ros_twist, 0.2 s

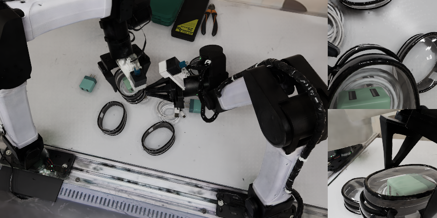R 232 31 105, -28 95 -12, 96 28 -4, 7. L 248 97 104, -33 -16 -93, -65 75 10, 77. Camera -85 -81 698, 42 10 -90, 22 -98 0

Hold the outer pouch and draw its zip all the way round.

right_twist: {linear: {x: -0.005, y: -0.003, z: 0.001}, angular: {x: 0.00, y: 0.03, z: 0.04}}
right_gripper: {position: 0.003}
left_twist: {linear: {x: 0.005, y: 0.001, z: 0.001}, angular: {x: 0.01, y: 0.00, z: -0.01}}
left_gripper: {position: 0.067}
